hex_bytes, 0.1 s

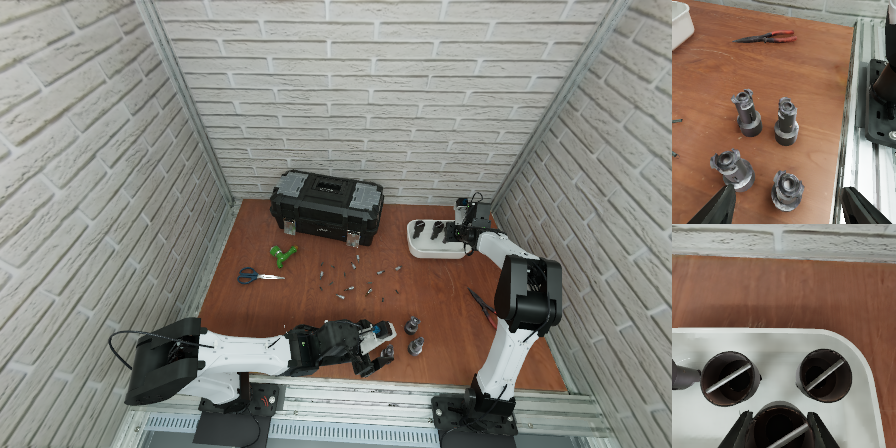R 419 772 616, 3 73 69, 100 0 -4, 37. L 116 732 206, 85 49 21, 25 -2 -97, 63. Camera 870, -1 77 64, 100 1 0

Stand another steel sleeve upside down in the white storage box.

7C27FF8278017ED7FDFFF8078007FB7FB807807556
